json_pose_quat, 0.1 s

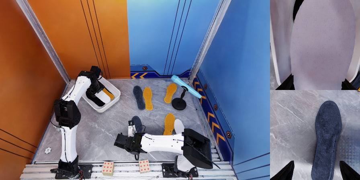R 166 -35 78, 55 7 -83, 13 -99 0, 81. L 488 224 136, 27 6 -96, 73 -67 16, 66. Camera -129 -56 878, 65 0 -76, -1 -100 -1
{"right": {"position": [0.166, -0.035, 0.078], "rotation": [0.017, -0.955, -0.065, -0.290], "gripper": 0.081}, "left": {"position": [0.488, 0.224, 0.136], "rotation": [0.029, 0.903, 0.406, 0.139], "gripper": 0.066}}

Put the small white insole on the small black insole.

{"right": {"position": [0.139, -0.058, 0.053], "rotation": [-0.008, -0.968, 0.016, -0.252], "gripper": 0.082}, "left": {"position": [0.519, 0.275, 0.112], "rotation": [-0.004, 0.910, 0.390, 0.144], "gripper": 0.045}}
